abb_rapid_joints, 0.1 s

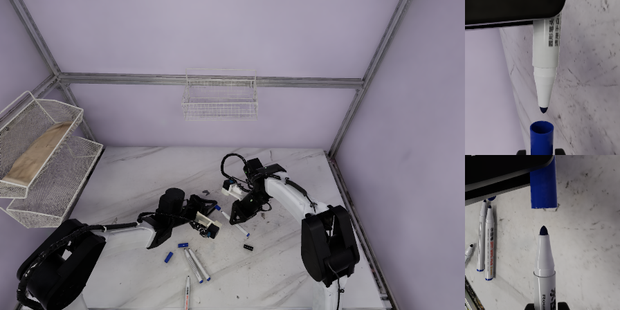R joints 21 114 92 -65 -33 -20, 329 -77 102, -17 53 -83, 62 -60 -51, 12. L joints -31 105 51 27 20 94, 387 -1 98, 53 -73 -43, -34 29 -90, 13. Camera -43 -49 823, 68 -3 -73, -1 -100 2
T_ROB_R: MoveAbsJ [20.8,113.7,92.0,-65.2,-33.5,-19.9], vmax, fine, tool0;
T_ROB_R: g_MoveTo 11.7;
T_ROB_L: MoveAbsJ [-31.5,105.0,51.2,27.0,19.7,94.3], vmax, fine, tool0;
T_ROB_L: g_MoveTo 12.5;

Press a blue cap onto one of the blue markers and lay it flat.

T_ROB_R: g_MoveTo 0.0;
T_ROB_L: MoveAbsJ [-31.6,105.1,50.6,28.3,19.8,93.8], vmax, fine, tool0;
T_ROB_L: g_MoveTo 0.0;
